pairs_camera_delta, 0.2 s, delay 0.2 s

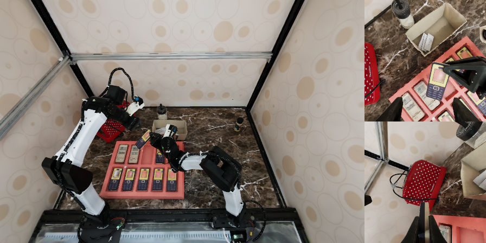R -162 71 870, -62 -51 60, 41 44 80, 14. L -233 7 795, 30 28 91, 77 49 -40, 64. Camera 885, 0 -64 -77

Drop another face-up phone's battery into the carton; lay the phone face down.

R: position x=-28 y=+20 z=-75 rotation rx=+18.9 ry=-0.4 rz=-14.7 grip=-14 | L: position x=+0 y=+0 z=+0 rotation rx=-0.1 ry=+0.1 rz=+0.0 grip=-1
